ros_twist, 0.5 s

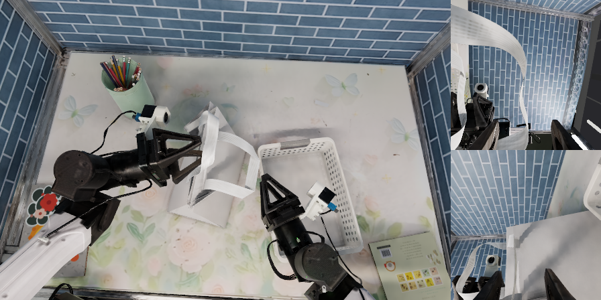R 293 -83 203, 89 45 -5, -4 -3 -100, 45. L 320 55 318, 28 -95 12, 9 15 99, 54. Camera 147 -1 796, 34 1 -94, 6 -100 1

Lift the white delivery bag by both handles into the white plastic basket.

right_twist: {linear: {x: 0.038, y: 0.016, z: -0.002}, angular: {x: 0.01, y: 0.00, z: 0.06}}
right_gripper: {position: 0.046}
left_twist: {linear: {x: 0.011, y: -0.023, z: 0.001}, angular: {x: -0.01, y: 0.01, z: 0.05}}
left_gripper: {position: 0.054}
